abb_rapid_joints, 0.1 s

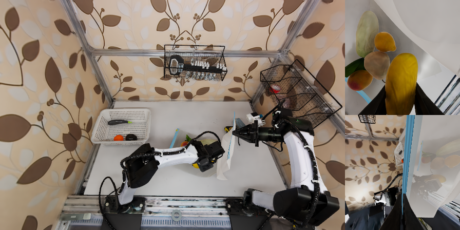R joints -15 73 79 -86 -65 12, 238 -210 323, 30 86 -41, -15 -38 -91, 3. L joints -67 114 88 -47 -8 1, 197 -101 93, 24 -23 -94, -91 -40 -14, 42. Camera -123 62 889, 63 1 -78, 1 -100 0
T_ROB_R: MoveAbsJ [-14.9,73.0,78.8,-85.7,-65.4,12.0], vmax, fine, tool0;
T_ROB_R: g_MoveTo 2.9;
T_ROB_L: MoveAbsJ [-67.3,113.9,88.5,-47.0,-8.1,0.6], vmax, fine, tool0;
T_ROB_L: g_MoveTo 42.3;

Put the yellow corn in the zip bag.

T_ROB_R: g_MoveTo 0.0;
T_ROB_L: MoveAbsJ [-67.2,116.6,84.4,-41.0,-9.4,-0.6], vmax, fine, tool0;
T_ROB_L: g_MoveTo 38.8;
